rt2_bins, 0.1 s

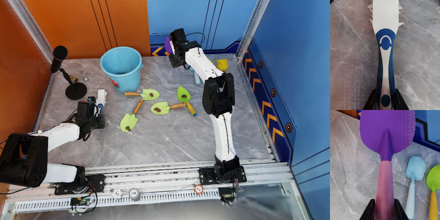R 556 -161 158, 60 0 -80, 25 -95 19, 21. L 304 257 34, 61 -1 -79, -1 -100 1, 22. Camera -188 -42 878, 53 -3 -85, -6 -100 0

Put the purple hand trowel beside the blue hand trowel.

0 128 124 117 133 133 118 255 128 128 129 128 127 128 255
